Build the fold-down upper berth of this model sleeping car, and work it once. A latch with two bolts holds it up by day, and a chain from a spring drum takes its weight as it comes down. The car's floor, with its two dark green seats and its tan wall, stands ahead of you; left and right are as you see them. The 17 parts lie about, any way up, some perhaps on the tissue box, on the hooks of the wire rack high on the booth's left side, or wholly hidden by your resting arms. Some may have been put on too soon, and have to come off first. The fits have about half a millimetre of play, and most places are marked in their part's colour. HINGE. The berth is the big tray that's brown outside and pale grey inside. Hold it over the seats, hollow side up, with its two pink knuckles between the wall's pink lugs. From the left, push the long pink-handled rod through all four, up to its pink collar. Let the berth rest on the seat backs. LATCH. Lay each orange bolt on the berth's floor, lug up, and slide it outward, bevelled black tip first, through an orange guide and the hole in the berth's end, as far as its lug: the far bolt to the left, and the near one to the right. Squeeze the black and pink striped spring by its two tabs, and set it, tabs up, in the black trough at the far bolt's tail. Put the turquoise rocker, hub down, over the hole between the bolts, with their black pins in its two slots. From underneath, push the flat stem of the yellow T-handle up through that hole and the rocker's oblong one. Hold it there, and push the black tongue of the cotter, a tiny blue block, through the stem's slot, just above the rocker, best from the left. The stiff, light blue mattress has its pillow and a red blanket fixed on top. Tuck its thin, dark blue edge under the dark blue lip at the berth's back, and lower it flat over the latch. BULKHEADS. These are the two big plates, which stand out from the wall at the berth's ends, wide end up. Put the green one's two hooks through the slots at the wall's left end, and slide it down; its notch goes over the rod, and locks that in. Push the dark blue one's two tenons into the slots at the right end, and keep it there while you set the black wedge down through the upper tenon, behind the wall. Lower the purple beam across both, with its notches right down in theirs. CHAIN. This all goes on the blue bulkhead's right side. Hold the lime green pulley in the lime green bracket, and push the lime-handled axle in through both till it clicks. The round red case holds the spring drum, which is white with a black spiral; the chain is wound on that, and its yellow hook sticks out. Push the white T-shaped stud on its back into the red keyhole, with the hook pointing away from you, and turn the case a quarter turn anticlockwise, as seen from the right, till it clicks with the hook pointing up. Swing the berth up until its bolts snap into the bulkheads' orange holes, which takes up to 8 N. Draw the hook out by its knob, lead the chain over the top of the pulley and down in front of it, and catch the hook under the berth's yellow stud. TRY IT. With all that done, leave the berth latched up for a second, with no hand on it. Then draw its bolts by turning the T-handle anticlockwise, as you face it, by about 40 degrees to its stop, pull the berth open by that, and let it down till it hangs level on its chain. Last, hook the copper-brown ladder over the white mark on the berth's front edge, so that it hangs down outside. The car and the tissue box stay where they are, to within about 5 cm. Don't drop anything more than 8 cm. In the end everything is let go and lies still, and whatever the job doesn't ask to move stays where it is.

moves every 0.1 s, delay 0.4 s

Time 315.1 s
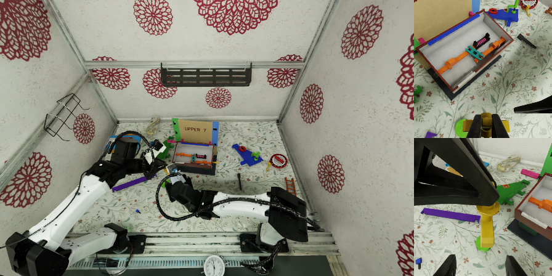C550 R460673343442540571580511560045 L455663354565563543562490422010

R495500512
R497499510
R498498508
R499498507
